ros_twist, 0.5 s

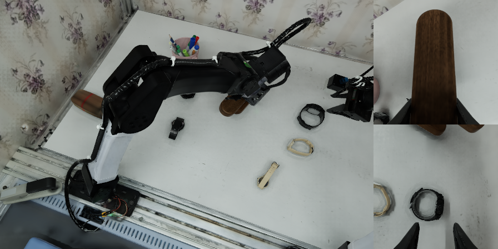R 424 -234 118, 26 53 -81, 96 -2 29, 44. L 423 6 96, 63 -1 -77, -34 -90 -27, 49. Camera -100 14 714, 47 17 -87, 33 -94 -1

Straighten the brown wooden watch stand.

right_twist: {linear: {x: 0.000, y: 0.000, z: 0.000}, angular: {x: 0.00, y: 0.00, z: 0.00}}
right_gripper: {position: 0.044}
left_twist: {linear: {x: -0.003, y: -0.003, z: -0.003}, angular: {x: 0.00, y: 0.01, z: -0.72}}
left_gripper: {position: 0.039}
